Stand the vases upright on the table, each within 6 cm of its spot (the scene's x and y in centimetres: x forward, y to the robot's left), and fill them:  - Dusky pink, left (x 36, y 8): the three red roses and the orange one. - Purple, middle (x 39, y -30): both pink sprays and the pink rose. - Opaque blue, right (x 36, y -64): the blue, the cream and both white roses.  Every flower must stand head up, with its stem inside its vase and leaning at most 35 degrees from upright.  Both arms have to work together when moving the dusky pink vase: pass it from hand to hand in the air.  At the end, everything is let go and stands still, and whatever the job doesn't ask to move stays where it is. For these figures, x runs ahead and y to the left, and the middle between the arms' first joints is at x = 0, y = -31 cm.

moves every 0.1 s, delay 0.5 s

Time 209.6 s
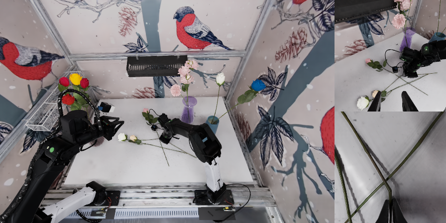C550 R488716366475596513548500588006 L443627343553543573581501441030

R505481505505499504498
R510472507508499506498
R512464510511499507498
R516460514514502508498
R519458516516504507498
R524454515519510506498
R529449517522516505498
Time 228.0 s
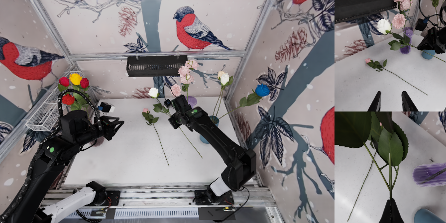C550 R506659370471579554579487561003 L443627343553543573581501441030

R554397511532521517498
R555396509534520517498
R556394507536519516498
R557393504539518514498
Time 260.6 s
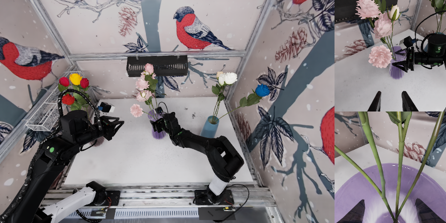C550 R476672381440532573578501563075 L443627343553543573581501441030

R501497497503500502490
R501500496502500501520
R501503496502500501519
R501502496502500501517
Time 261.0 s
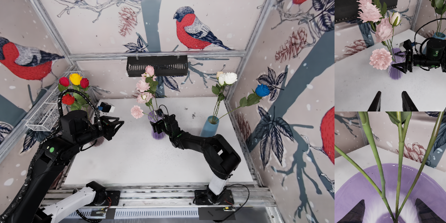C550 R475674382439528574578501563075 L443627343553543573581501441030

R501504496
R501505496
R501505496
R502505496
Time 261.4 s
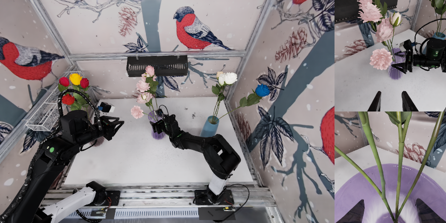C550 R475674382439528574578501563084 L443627343553543573581501441030

R502505496
R501505496
R501503497
R500501498
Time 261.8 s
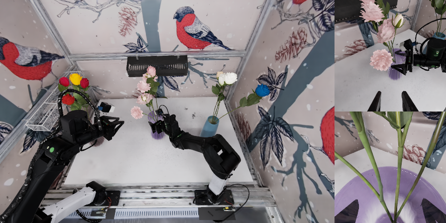C550 R475674382439526575578501563093 L443627343553543573581501441030

R499500498
R499500498
R499499498
hold
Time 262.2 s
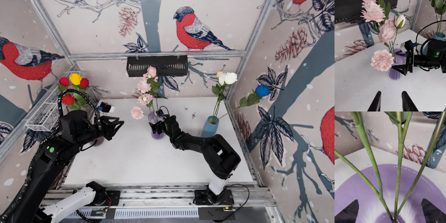C550 R476675381439526575578501563093 L443627343553543573581501441030

hold
R500498500
R500498500
R500498500
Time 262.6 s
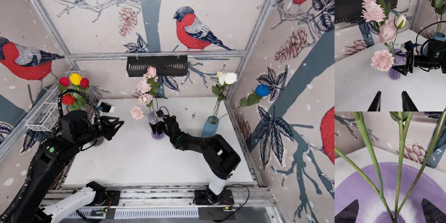C550 R476675381439526575577501563093 L443627343553543573581501441030

R500498500
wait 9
R509498489
R519496478
R529495465499500499500
R533489460
R535491457
R536498456
R531502463497500498500
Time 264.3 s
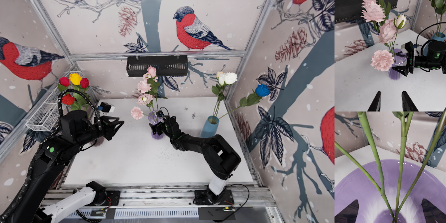C550 R477676379439528574577501564093 L443627343553543573581501441030

R525501471498500498500
R514505484497500498500
R507512492496500497500
R503516498495500496500
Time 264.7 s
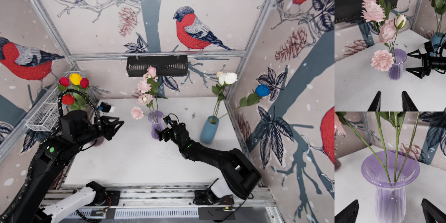C550 R488671366438524575577501564093 L443627343553543573581501441030

R502516499495500496500
R502514499496501497500
R502513499496501497500
R501511499497500498500
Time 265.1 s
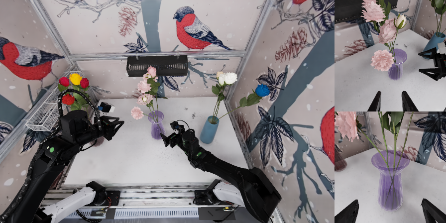C550 R495667357438521575577500564093 L443627343553543573581501441030

R501508500497500498500
R500505501
R500503501
hold
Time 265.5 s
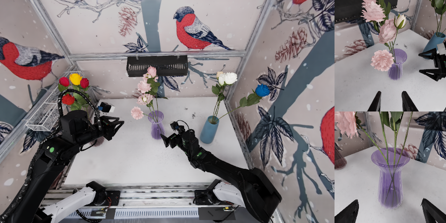C550 R495668357438523575577500564093 L443627343553543573581501441030

R500498501
R500497501
R500497501
R500497501
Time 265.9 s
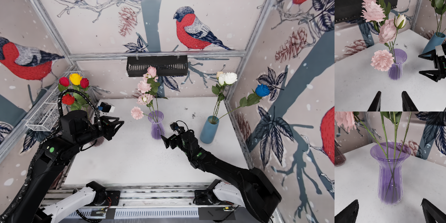C550 R495671356438527574577500564093 L443627343553543573581501441030

R500497501
R499497501
R499497501
R499497501
R500497501
R500497501
R500497501
R499497500
R499497500
R499497501
R500497501
R500497501
R499497501
R499498500
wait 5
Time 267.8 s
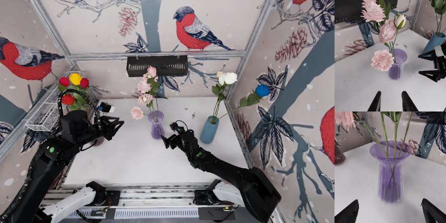C550 R495671356439527574577500564093 L443627343553543573581501441030

hold
hold
hold
hold
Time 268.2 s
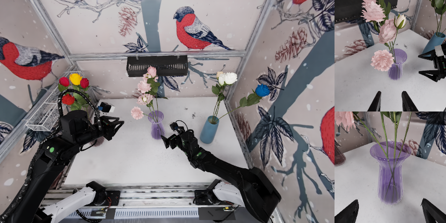C550 R495671356439527574577500564093 L443627343553543573581501441030

done
